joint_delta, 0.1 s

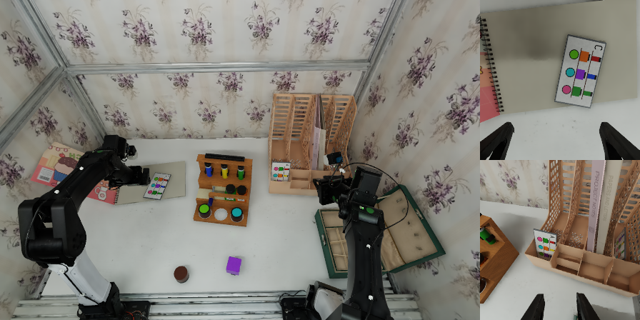R joints -22 61 52 -29 -30 -20, 321 -338 238, 83 22 -52, 25 -97 -1, 29. L joints 1 104 83 -48 2 0, 416 310 116, 36 -2 -93, 1 -100 3, 88. Camera -127 -76 873, 65 -1 -76, -2 -100 0

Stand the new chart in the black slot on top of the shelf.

R500500500500500500501 L452699776260484551501
